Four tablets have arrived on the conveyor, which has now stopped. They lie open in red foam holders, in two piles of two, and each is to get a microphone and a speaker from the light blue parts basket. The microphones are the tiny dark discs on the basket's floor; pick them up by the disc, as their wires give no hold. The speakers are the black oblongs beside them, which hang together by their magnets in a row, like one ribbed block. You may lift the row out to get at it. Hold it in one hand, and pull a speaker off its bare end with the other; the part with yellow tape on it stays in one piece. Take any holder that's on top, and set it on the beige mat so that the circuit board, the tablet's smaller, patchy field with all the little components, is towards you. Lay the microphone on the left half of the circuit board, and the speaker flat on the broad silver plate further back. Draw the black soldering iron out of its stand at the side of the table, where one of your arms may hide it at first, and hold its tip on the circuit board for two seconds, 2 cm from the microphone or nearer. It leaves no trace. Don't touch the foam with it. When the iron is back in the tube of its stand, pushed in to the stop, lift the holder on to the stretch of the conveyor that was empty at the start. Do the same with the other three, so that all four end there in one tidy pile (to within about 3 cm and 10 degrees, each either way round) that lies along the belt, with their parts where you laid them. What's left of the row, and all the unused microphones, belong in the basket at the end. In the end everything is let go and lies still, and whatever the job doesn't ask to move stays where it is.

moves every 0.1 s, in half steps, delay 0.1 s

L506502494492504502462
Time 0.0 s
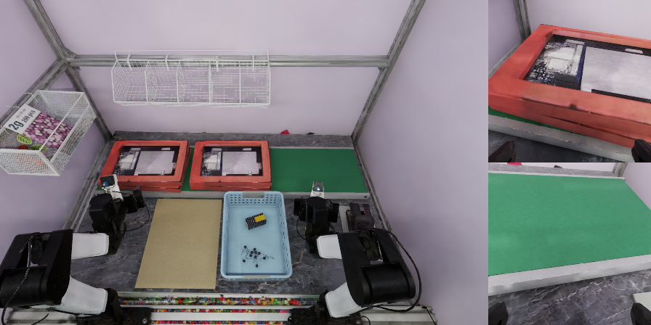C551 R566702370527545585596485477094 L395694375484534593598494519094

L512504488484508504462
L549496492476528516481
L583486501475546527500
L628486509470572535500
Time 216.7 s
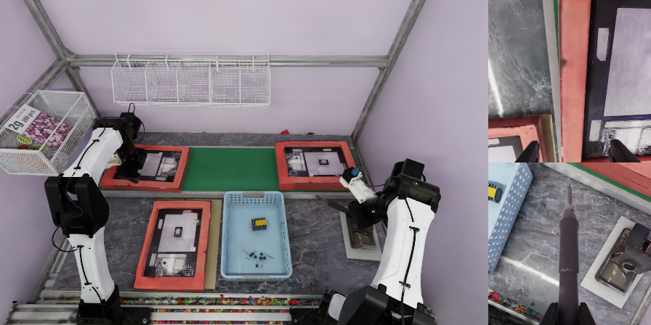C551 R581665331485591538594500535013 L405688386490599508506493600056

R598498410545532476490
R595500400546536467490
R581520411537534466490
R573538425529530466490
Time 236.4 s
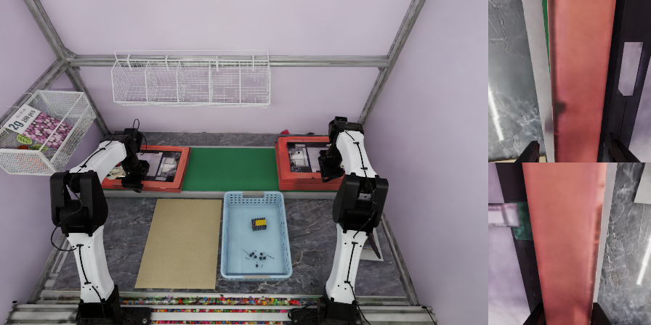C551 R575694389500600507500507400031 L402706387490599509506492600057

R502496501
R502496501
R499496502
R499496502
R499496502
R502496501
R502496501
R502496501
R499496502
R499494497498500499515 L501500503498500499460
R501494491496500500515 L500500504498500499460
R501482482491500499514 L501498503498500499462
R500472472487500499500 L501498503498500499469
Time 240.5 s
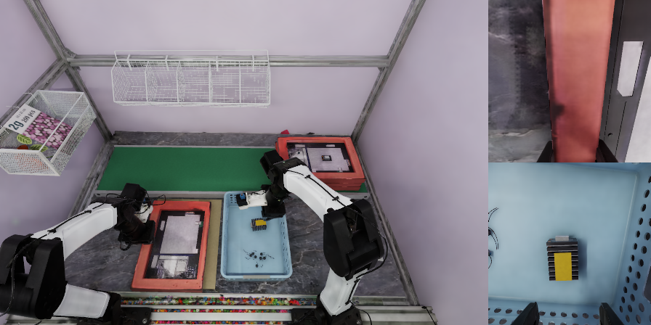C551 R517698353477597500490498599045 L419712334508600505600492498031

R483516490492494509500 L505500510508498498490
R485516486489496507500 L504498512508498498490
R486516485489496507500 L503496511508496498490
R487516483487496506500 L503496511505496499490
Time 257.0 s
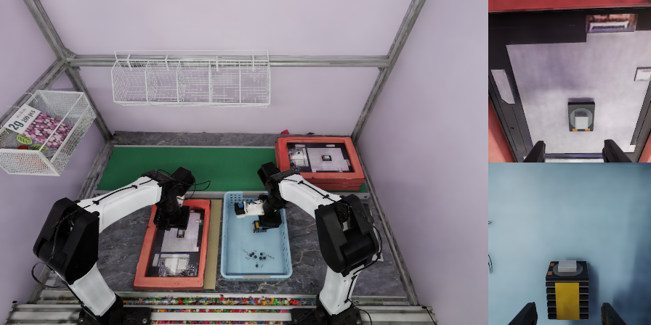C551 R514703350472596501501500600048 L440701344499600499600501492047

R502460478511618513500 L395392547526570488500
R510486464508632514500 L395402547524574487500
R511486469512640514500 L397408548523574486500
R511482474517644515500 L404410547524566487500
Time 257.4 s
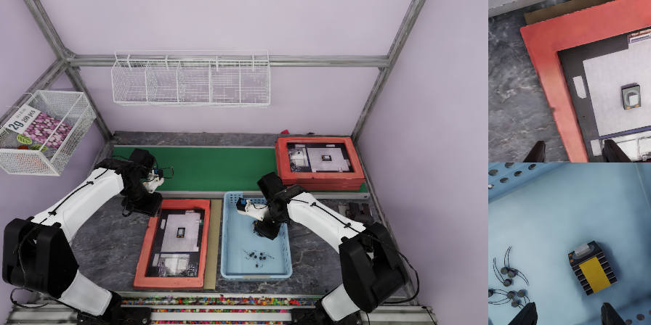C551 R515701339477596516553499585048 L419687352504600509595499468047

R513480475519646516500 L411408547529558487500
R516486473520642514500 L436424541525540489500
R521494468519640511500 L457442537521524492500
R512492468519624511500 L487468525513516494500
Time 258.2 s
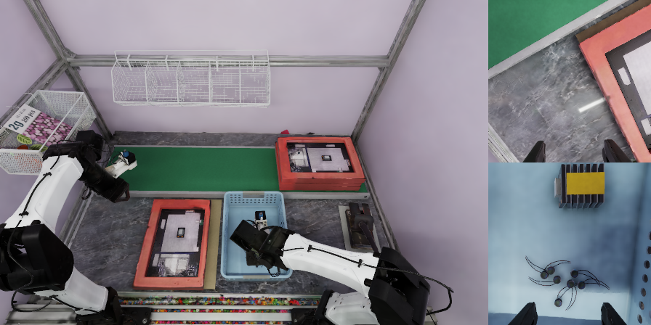C551 R514704322500593536600499504048 L403676358510598517588500452047

R506506513509512501500 L510480515510506495500
R499492518512508503500 L508482514509504496500
R498488520512506503500 L505488510507504497500
R499488518512504503500 L503492507
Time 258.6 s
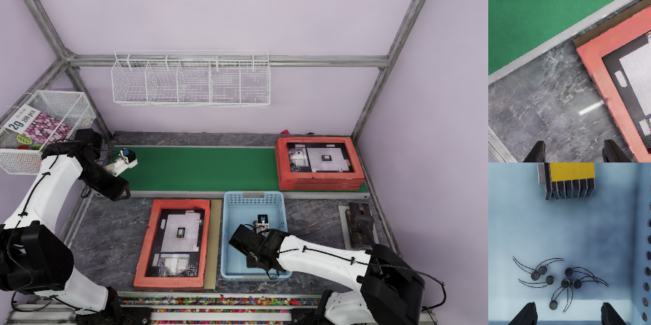C551 R515706321502593535600498501048 L404675359512597519587499450047

R500488516511504502500 L501494505
R499490513509502501500 L500496504
R501492510506502501500
R499492506
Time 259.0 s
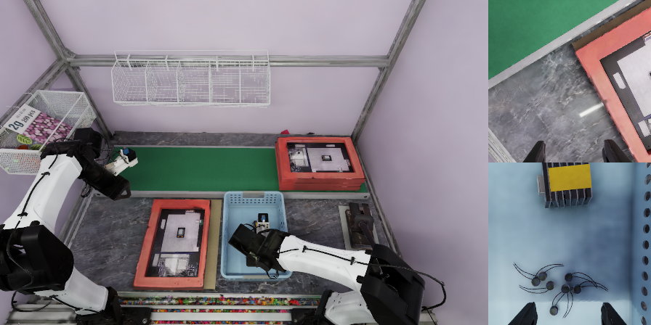C551 R515705323503592539600498499048 L404674359513597520586499449047

R498494503
R499496502
hold
hold
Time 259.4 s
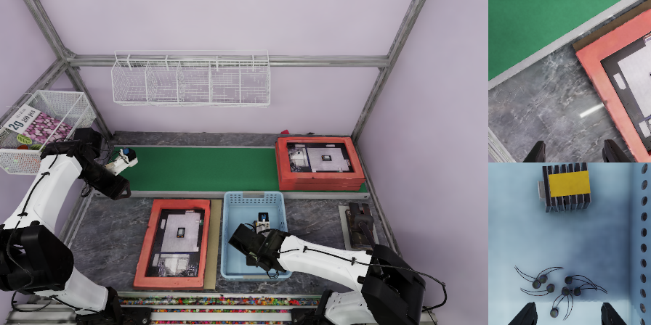C551 R515705323502592540600498499048 L404674360513597520586499449047

hold
hold
hold
R491512515502498504472
R482524531507496509472
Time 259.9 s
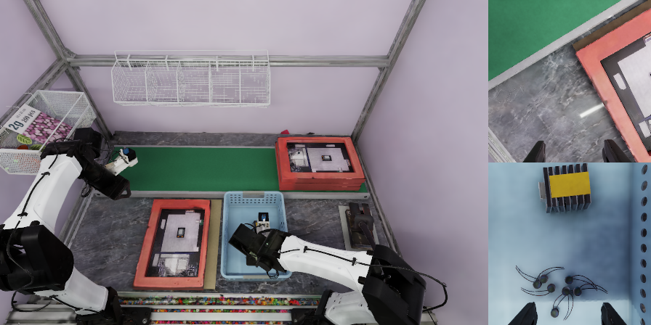C551 R514704323502592540600499499042 L404674360513597520586499449047

R485548528503498507485
R496568519
R500560504497496498500
R502544497495496497500
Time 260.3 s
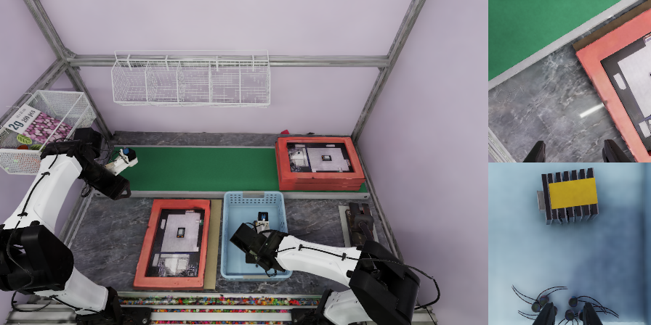C551 R514711327501591542600500498021 L404674360513597520586499449047

R498526496497496498500
R500524496495496497500
R504522493493496496500
R504520493493496496500
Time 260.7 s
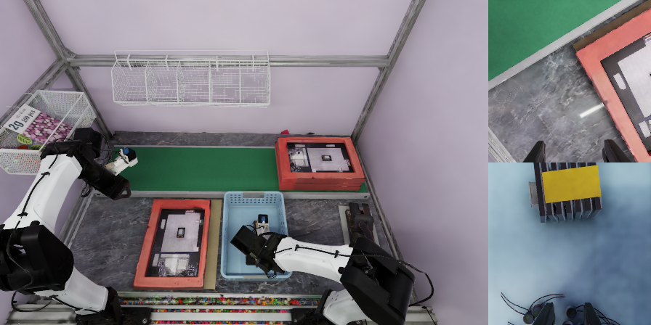C551 R514714327501591542600500498021 L404674360513597521586499449047

R502516492495496497500
R504516493495496497500
R504516493493498496500
R502514492493496496500
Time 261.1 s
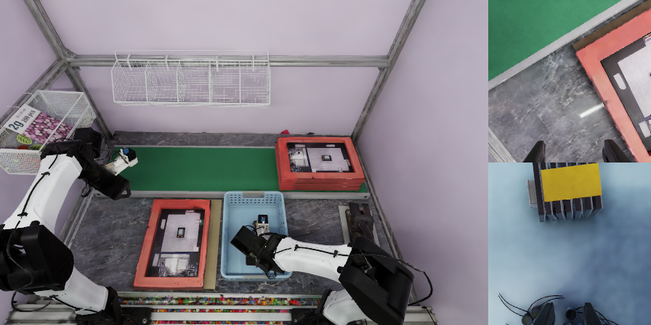C551 R514714327501591542600500498021 L404674360513597521586499449047

R501512494495498497500
R500508496
R500504496
hold
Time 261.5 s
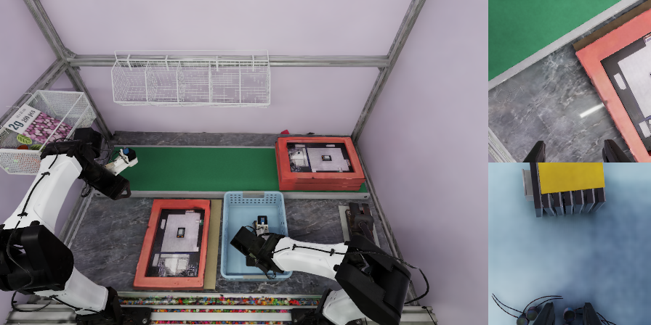C551 R514716326502591540600499499021 L404674360513597521586499449047

hold
hold
R500502500500500500486
R500504500500500500486
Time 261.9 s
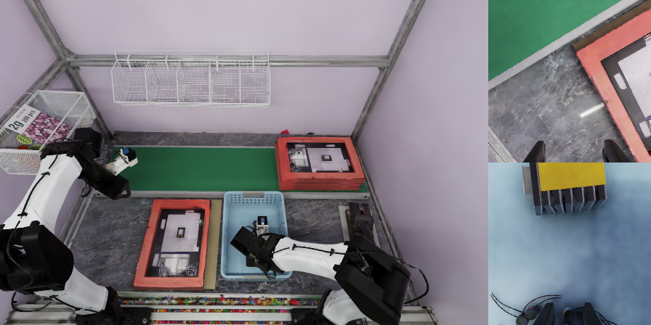C551 R515716326502592540600499499013 L404674360513597520586499449047

R500502500500500500494
hold
R504504498
R508504495498500496500
R512494491496500495500
R519484488493500491500
R515456490494500494500
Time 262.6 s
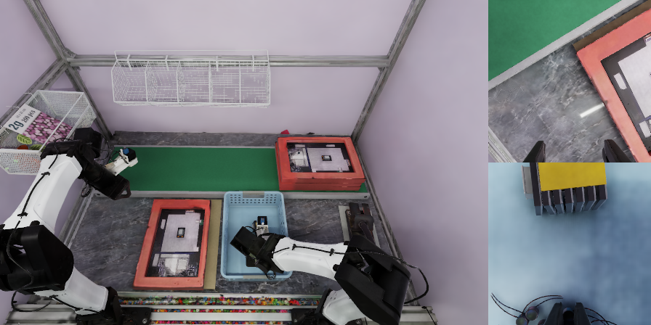C551 R515716326502592540600498499008 L404674360513597521586499449047

R511428493498500496500
R494422506502500504500
R483432513507500509500
R490462508
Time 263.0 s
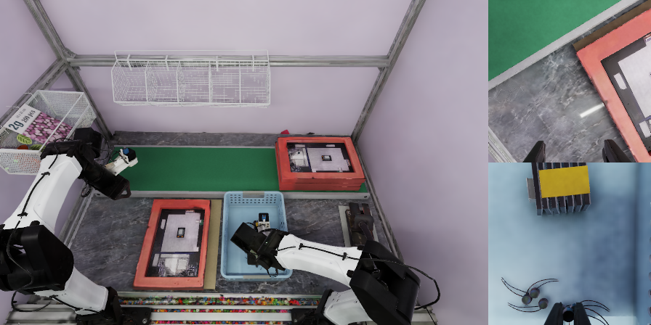C551 R515707326502592539600499499008 L404674360513597521586499449047

R498478503
R498480503
R495480504
R494480506
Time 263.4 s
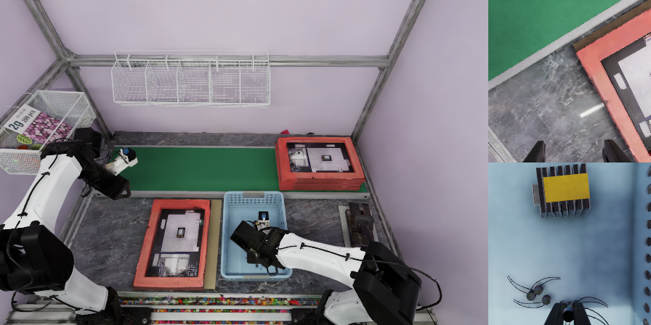C551 R515707325503592538600497499008 L404674360513597521586499449047

R491478507
R491480507
R494484506
R499494502
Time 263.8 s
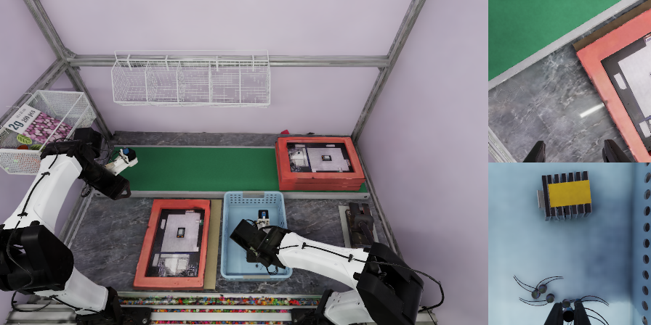C551 R514705326501592540600499499008 L404674360513597521586499449047

hold
hold
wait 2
R513486494495500492500
R526472483492498486500
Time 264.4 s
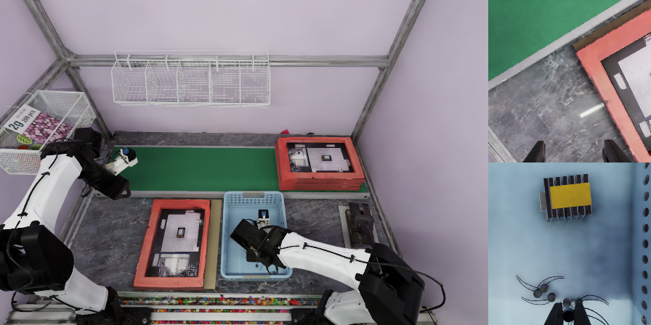C551 R515704326502592539600499499008 L404674360513597521586499449047

R509426485493492489500
R493390489495484492500
R425396493502458501500
R370424487504434505500
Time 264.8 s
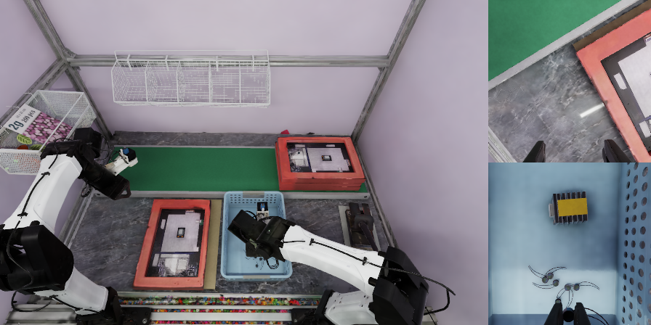C551 R510688327498591541600499506008 L404674360513597521586499449047

R340486474502414501500
R328530472498408499500
R327552469498404499500
R324550467499402502500
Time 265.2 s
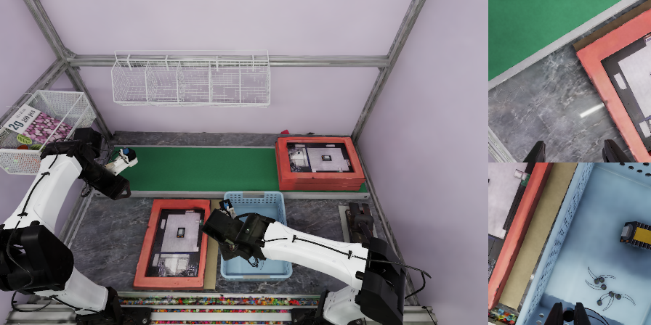C551 R487688323483592536588498548008 L404674360513597521586499449047

R322546466500400504500
R323546464500400504500
R326548463498404503500
R330550461498406503500
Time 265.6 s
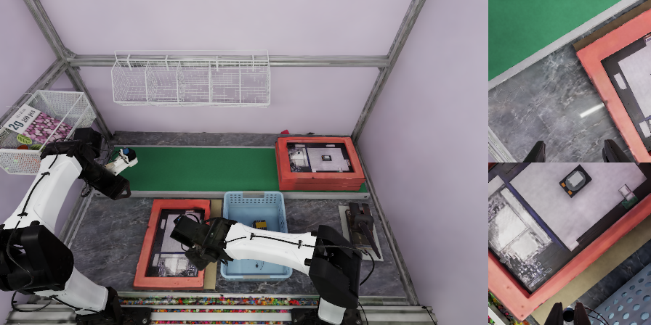C551 R461695319470592523557498582008 L404674360513597521586499449047

R343552467499420506500
R356554472499434506500
R405560480499460506500
R444564488498480508500
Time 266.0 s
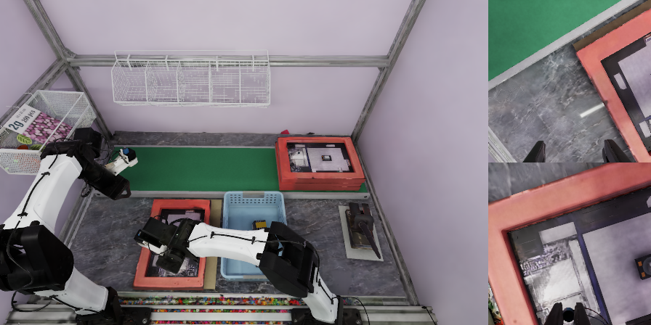C551 R438702318462592513527497596008 L404674360513597521586499449047

R488566486495492501500
R499566486494496499500
R499558486493496496500
R499548486493496496500
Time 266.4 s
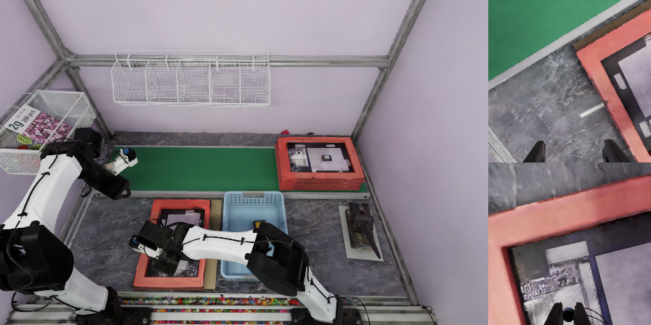C551 R438707317462591513525497597008 L404674360513597521586499449047

R498538487494496499500
R497534486494496499500
R498534487494496499500
R498534487494498499500
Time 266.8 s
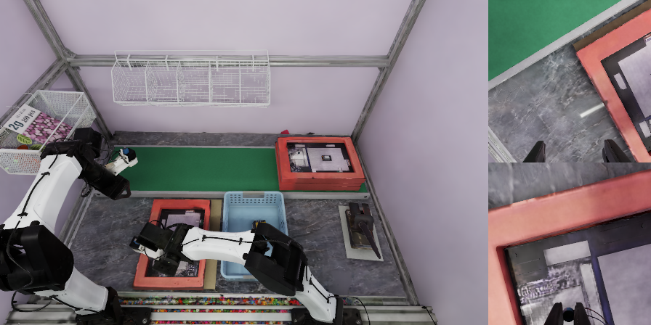C551 R438708317462591513525497597008 L404674360513597521586499449047

R500530488495498497500
R501522491
R500508493
R499500495
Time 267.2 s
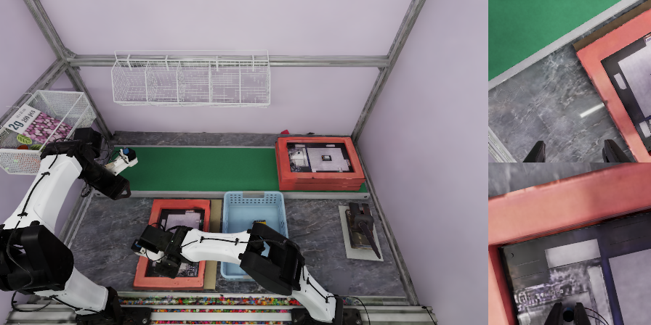C551 R438712316463592510524499597008 L404674360513597521586499449047

R498498496
R498498496
R498498496
hold
R502500504
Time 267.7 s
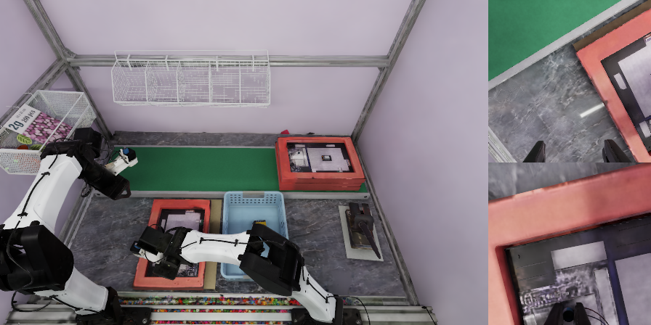C551 R437712315462592510523499597008 L404674360513597521586499449047

R504500505
R504500505
R502498504
R501498505
R502498504
R502498504
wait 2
R504498500498500499529
R505496499499500497529
R510488495496500495517
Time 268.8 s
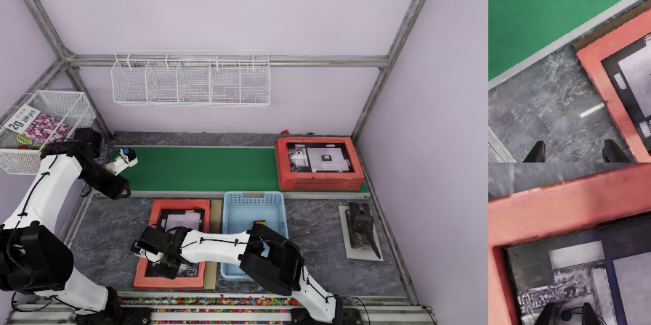C551 R438712317463592511524499597035 L404674360513597521586499449047

R514482488495498492500
R514428488498498496500
R512374488500498504500
R521344512503500511500
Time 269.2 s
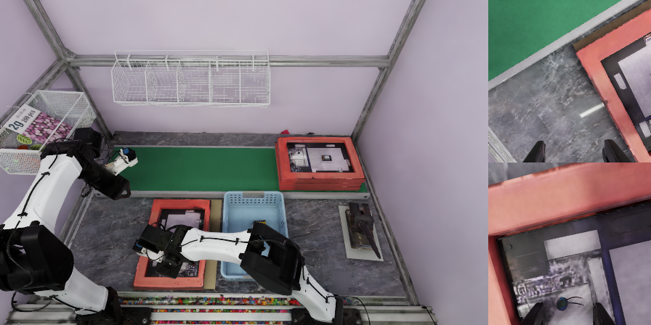C551 R440710316467594509524499597036 L404674360513597521586499449047

R531328537505502519500
R566368570504508516500
R598416598503514511500
R622456608501516503500
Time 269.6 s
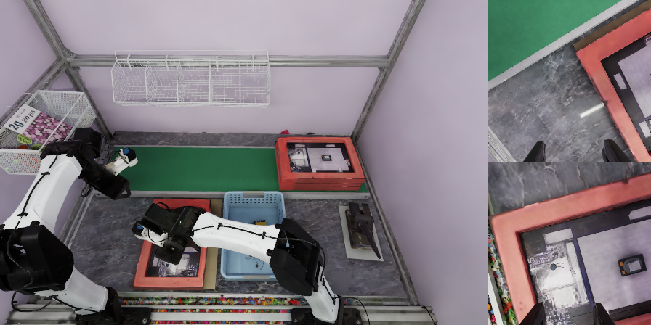C551 R445690322459591512528500596036 L404674360513597521586499449047

R630474601500514500500
R624470593500512500500
R620462588501510503500
R620458588502510504500
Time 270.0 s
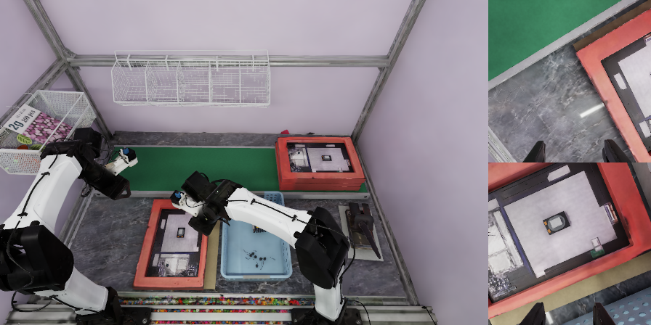C551 R470687344463591517543500590036 L404674360513597521586499449047

R625460584502512504500
R633464570502512504500
R638464557504514505500
R644466535504514505500
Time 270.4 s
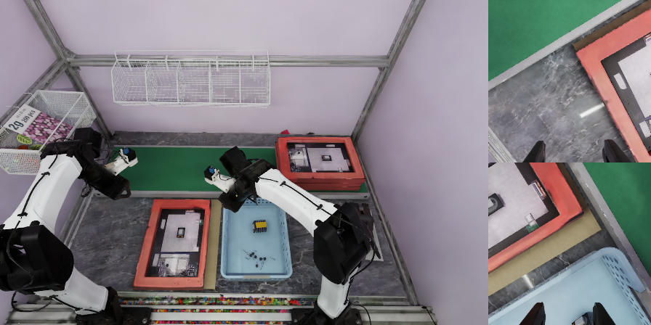C551 R493683360466591522556500583036 L404674360513597521586499449047

R646464520506514506500
R649466508506514506500
R649470501506514506500
R650472494506514506500
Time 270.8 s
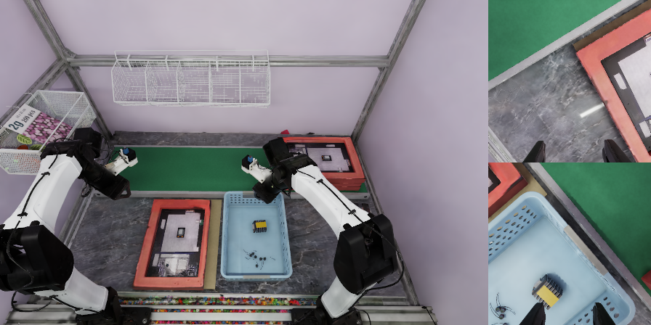C551 R520680364468590529568500573036 L404674360513597521586499449047

R648474491506514506500
R644476477506516506500
R642478466509518505500
R634480443509520505500
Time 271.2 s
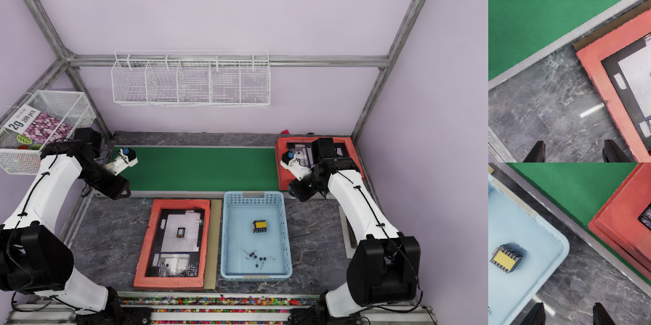C551 R548678363473589536580500561036 L404674360513597521586499449047

R628480430511520504500
R620482416512520503500
R616484411515520502500
R606488400516524500500
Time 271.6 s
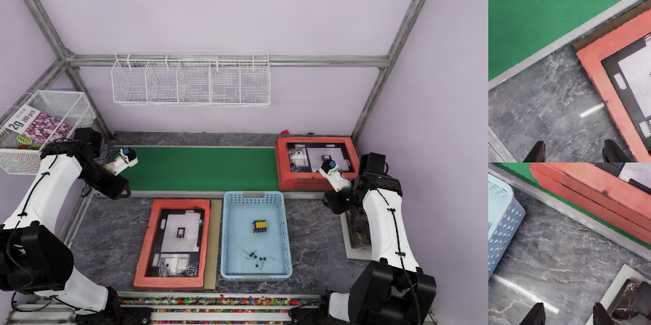C551 R573676351481587545590498543036 L404674360513597521586499449047

R599492394517526499500
R578498381518528497500
R563500375520530493500
R553502376521532492500
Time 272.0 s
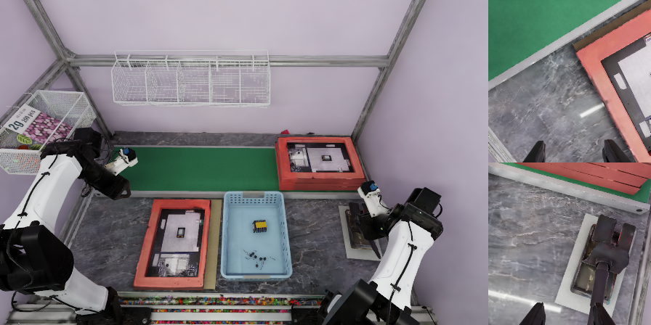C551 R590677333494584554598494521036 L404674360513597521586499449047

R549502383521534489500
R528518421515522495500
R509534458508512502500
R490526494505496503500
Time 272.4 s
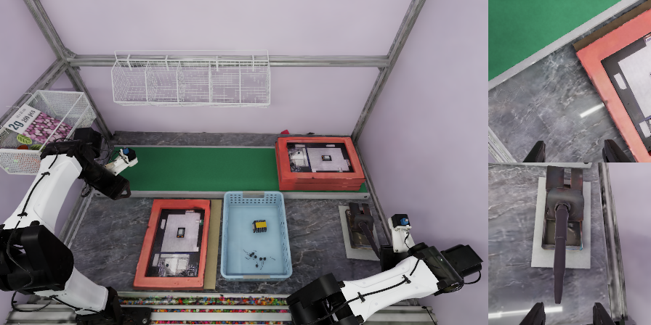C551 R600681312512581558599490494036 L404674360513597521586499449047

R493508503506494501500
R498494508507494497500
R498492508507496497500
R498492508505496499500
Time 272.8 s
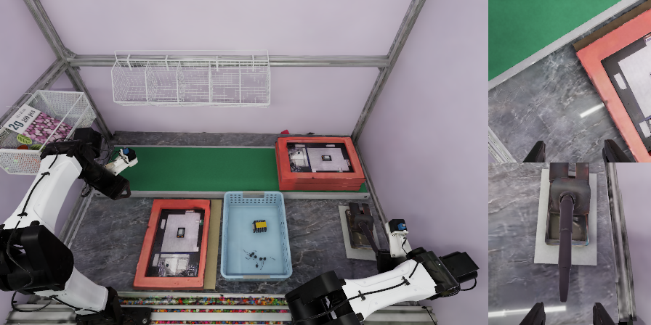C551 R600683312511581558599490495036 L404674360513597521586499449047

R496492507505496499500
R496494507505496499500
R497494505
R498496503
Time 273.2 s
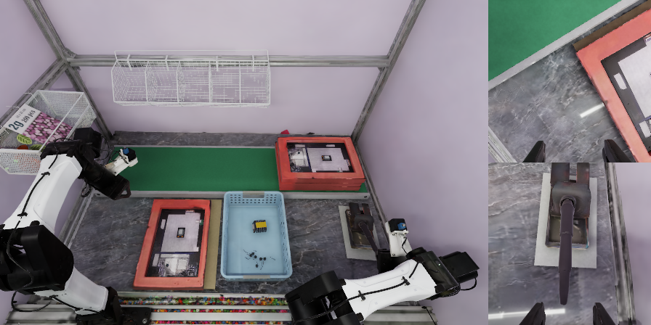C551 R600682313510580560599490496036 L404674360513597521586499449047

hold
hold
hold
hold
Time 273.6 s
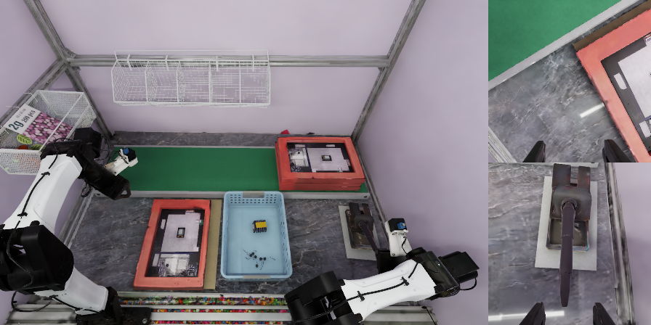C551 R599682313510579560599490496036 L404674360513597521586499449047

R514506508502508497500
R528510519502516492500
R530530539504516493500
R530544555501516494500
R522552548499512497500
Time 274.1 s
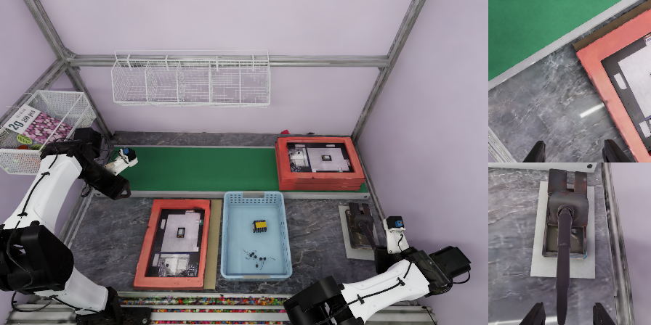C551 R600686319512577562599488495036 L404674360513597521586499449047

R521550538497510498500
R519540523496510500500
R512536514495506501500
R510522506496506500500
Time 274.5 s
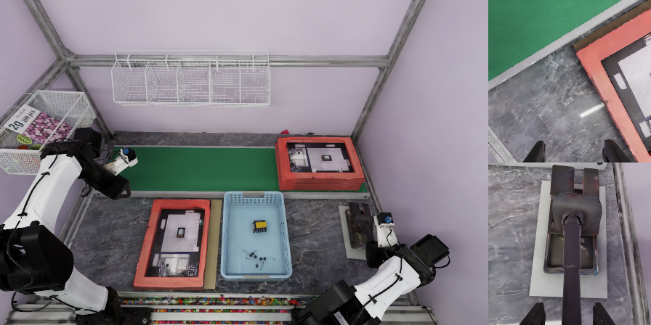C551 R599693324510578561599491496036 L404674360513597521586499449047

R513514501495506497500
R513506498496506495500
R513506498495506497500
R509506496497506498500
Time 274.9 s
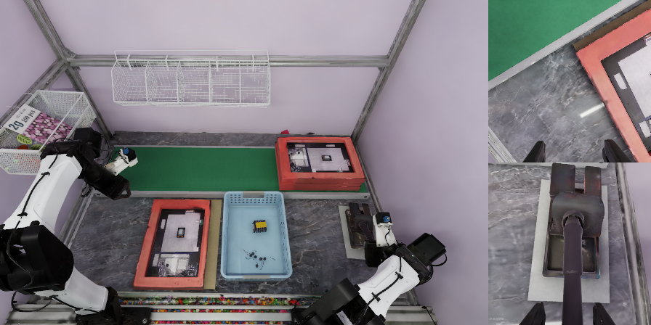C551 R600694325510578561599490496036 L404674360513597521586499449047

R509506496496506500500
R507506497496506500500
R505504499
R503502499
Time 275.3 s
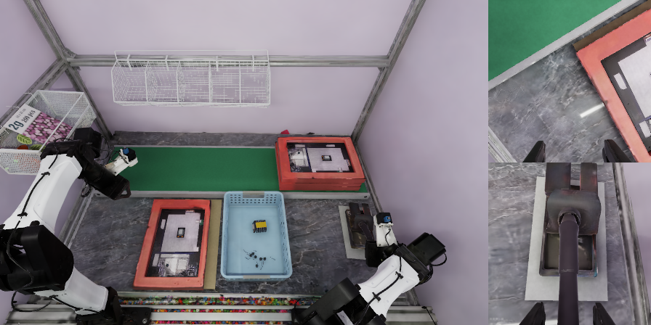C551 R600695324512579560599490493036 L404674360513597521586499449047

hold
hold
hold
hold
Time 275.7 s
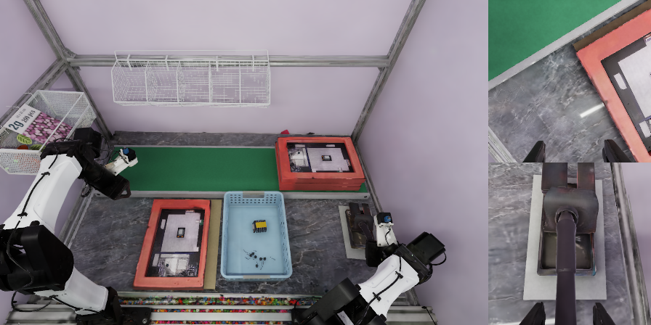C551 R601695324513580559599490492036 L404674360513597521586499449047

R497500501500498500464
R495500501500500500464
R495500501500500500486
R497500501501500498487
